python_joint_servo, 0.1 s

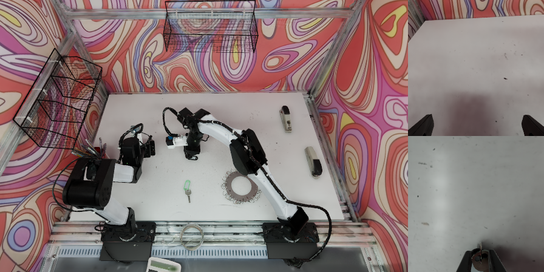R joints 44 148 130 -66 -20 -47, 332 95 24, -18 31 -93, 98 6 -17, 16. L joints -4 89 20 42 -11 1, 373 309 77, 88 13 -45, 10 -99 -10, 89. Camera -184 -1 937, 56 2 -83, 1 -100 -2
right.servo_j([0.764, 2.584, 2.277, -1.156, -0.353, -0.818])
right.gripper.move(0.016)
left.servo_j([-0.065, 1.550, 0.352, 0.739, -0.190, 0.026])
left.gripper.move(0.089)

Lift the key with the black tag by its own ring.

right.servo_j([0.763, 2.591, 2.293, -1.163, -0.356, -0.819])
right.gripper.move(0.013)
